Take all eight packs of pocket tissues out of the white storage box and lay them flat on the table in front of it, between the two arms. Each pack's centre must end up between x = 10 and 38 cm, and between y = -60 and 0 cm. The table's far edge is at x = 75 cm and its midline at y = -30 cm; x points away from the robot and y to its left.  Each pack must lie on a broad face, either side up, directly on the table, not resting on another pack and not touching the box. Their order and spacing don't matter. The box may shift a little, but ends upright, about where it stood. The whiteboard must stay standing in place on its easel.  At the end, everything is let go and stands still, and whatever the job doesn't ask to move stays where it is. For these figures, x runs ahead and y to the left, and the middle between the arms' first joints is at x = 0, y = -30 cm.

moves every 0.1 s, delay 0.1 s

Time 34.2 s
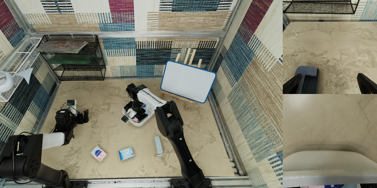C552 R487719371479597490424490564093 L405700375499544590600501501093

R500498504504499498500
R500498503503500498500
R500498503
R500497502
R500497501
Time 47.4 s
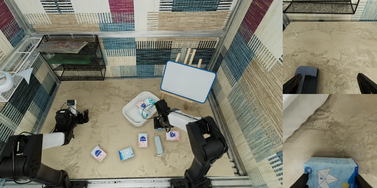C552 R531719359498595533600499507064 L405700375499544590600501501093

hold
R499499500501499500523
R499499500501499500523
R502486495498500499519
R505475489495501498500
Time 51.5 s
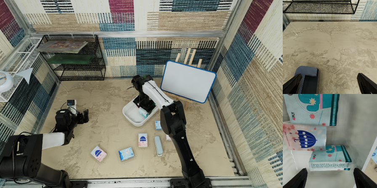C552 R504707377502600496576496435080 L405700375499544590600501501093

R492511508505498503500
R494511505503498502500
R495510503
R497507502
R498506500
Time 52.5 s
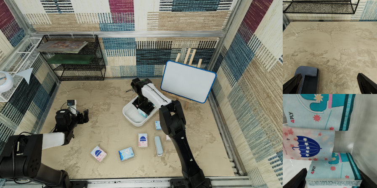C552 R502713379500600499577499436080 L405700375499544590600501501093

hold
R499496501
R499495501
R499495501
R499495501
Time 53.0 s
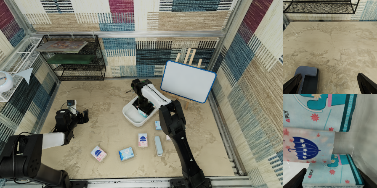C552 R502714379501600499578499437080 L405700375499544590600501501093

R499495501
R499495501500500501460
R499495501500500501460
R499495501500500501460
R499495500500500501460
R501484499501500500460
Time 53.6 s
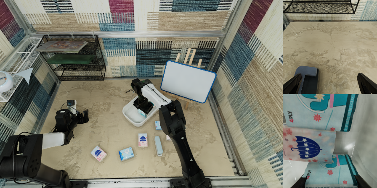C552 R502713379500600500578499437062 L405700375499544590600501501093

R502472498502500500490
R499447502511500500490
R496426505520499500490
R481427499532495494490
R467438493540493488490
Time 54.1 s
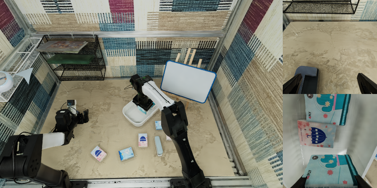C552 R500695379500599514580508440062 L405700375499544590600501501093

R458464483542491482490
R454483484542491480490
R458491489542493479490
R461486494544495481490
R460477495547495483490
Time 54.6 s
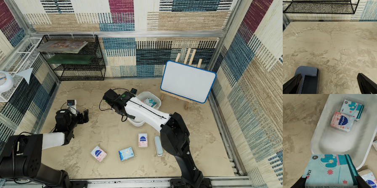C552 R480687365512584553593509464062 L405700375499544590600501501093

R457475492548494484490
R458488490544494486490
R460504490540495487490
R473535497529498490490
R484556502521500493490
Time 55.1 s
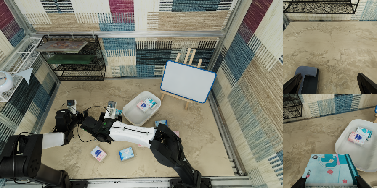C552 R462682356511547588599506484062 L405700375499544590600501501093

R494567506514502496490
R499569507511502498490
R501558507509503500490
R503549506507503500490
R504535505506503500490
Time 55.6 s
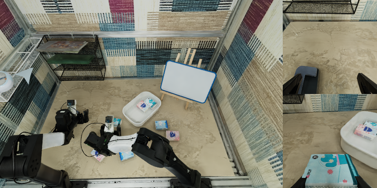C552 R459709355512536593599498488062 L405700375499544590600501501093

R506528504505503500490
R508521504504503499490
R508517504504503499490
R509515503504503498490
R509514503503503498490
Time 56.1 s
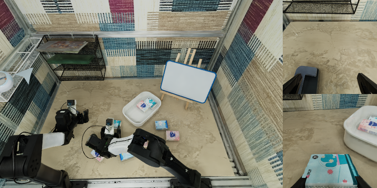C552 R458712356511534593599501488062 L405700375499544590600501501093

R510515503503504497490
R510515502503504497490
R508514501502503497490
R506508501
R503501502
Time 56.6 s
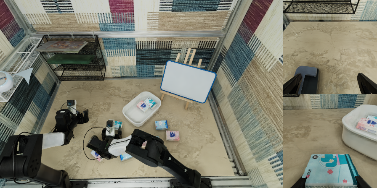C552 R460716355514532594599497486062 L405700375499544590600501501093

R501497502
R500498501
hold
hold
hold
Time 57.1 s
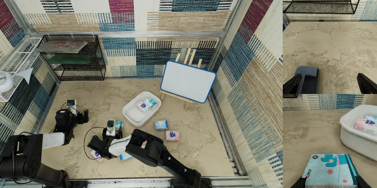C552 R461716356515531594599498485062 L405700375499544590600501501093

R499499499500499500532
R499499500500499500532
R501487499499500499526
R504475498498500497500
R505457498496501498500
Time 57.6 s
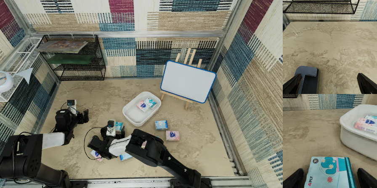C552 R461716356515532594599497485093 L405700375499544590600501501093

R504437500495502501500
R516437514489507508500
R531451527483512512500
R553477540476517512500
R565498544471519511500
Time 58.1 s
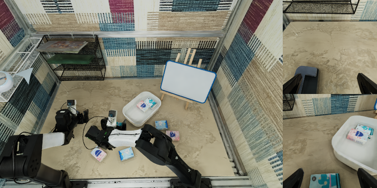C552 R469698364524543587596502473093 L405700375499544590600501501093

R568508541469519511500
R564506537468518513500
R558501536470517515500
R556501535470517515500
R548510530473515513500
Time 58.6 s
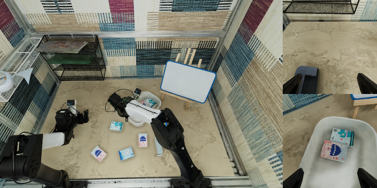C552 R499696388536571561583505444093 L405700375499544590600501501093

R540521524475512510500
R529536515478508508500
R518542512482505507500
R510547507487502506500
R505548507491500505500
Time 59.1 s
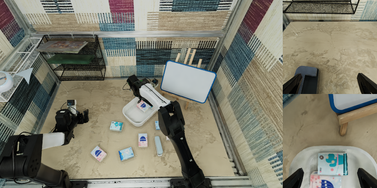C552 R515706401537584540571501430093 L405700375499544590600501501093

R502541502494499503500
R501536501495498502500
R499526498495498502500
R497517498496497502500
R496510498497498502500
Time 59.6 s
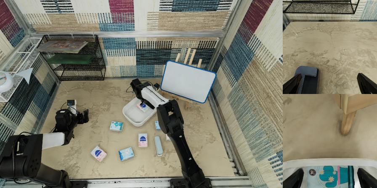C552 R516716402537585537571500430093 L405700375499544590600501501093

R497509497497498502500
R497508497496498502500
R498508496496498501500
R498506496496498501500
R499505497497499500500
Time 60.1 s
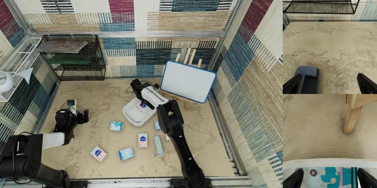C552 R516717402535586536572500431093 L405700375499544590600501501093

R500504497
R500502498
hold
R500497500
R500497501
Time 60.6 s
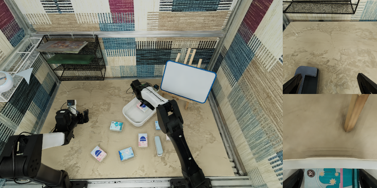C552 R515719401535587535572499431093 L405700375499544590600501501093

R500497501
R499497502
R499497502
R499498502
hold
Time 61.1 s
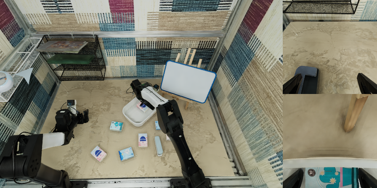C552 R515718401535587535572499431093 L405700375499544590600501501093

hold
hold
R500500500500500500460
R501500500500500500460
R500499500500500500460
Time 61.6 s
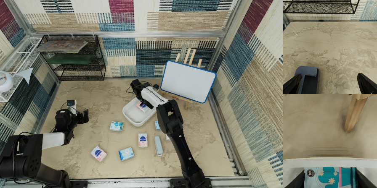C552 R515718401535587535572499431063 L405700375499544590600501501093

R500499500500500500460
R501487499501500500460
R502474497501500500460
R501448499504498501490
R499424502509497503490
